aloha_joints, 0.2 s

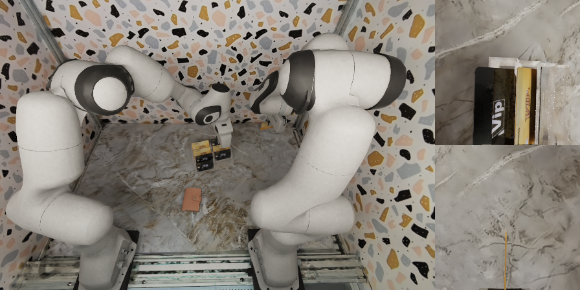R joints -4 11 -2 -135 2 151 -67, 523 -360 174, 7 0 -100, 96 25 7, 1. L joints -16 31 -27 -113 21 139 61, 450 -107 141, 0 0 -100, -95 -30 0, 4. Camera -208 -72 868, 65 -3 -76, -2 -100 2
[-0.275, 0.537, -0.479, -1.981, 0.367, 2.428, 1.071, 0.05, -0.071, 0.189, -0.034, -2.363, 0.028, 2.627, -1.172, 0.01]

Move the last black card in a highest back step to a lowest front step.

[-0.261, 0.607, -0.493, -1.905, 0.341, 2.393, 1.137, 0.10, -0.071, 0.189, -0.034, -2.363, 0.028, 2.627, -1.172, 0.00]
